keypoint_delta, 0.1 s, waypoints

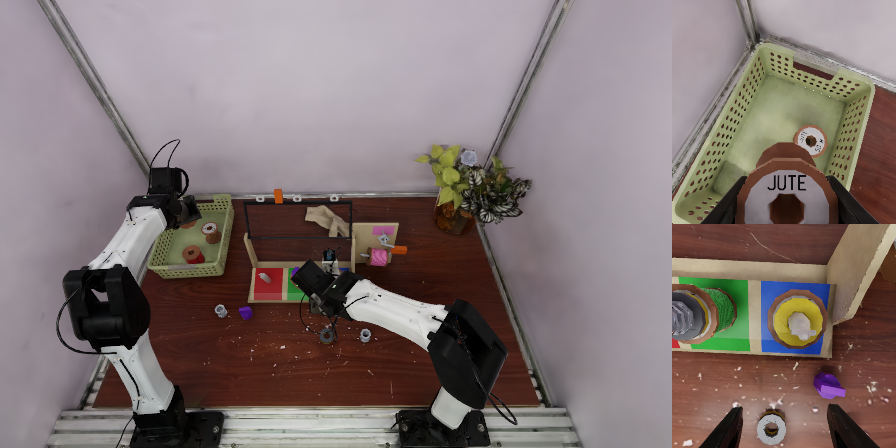R -20 782 395, -3 86 50, 100 0 5, 60. L -451 707 619, -28 76 58, 89 -1 45, 53. Camera 900, -1 77 63, 100 1 0

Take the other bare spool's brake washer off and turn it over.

R503482529499485526509487518 L467527552470506477542506515
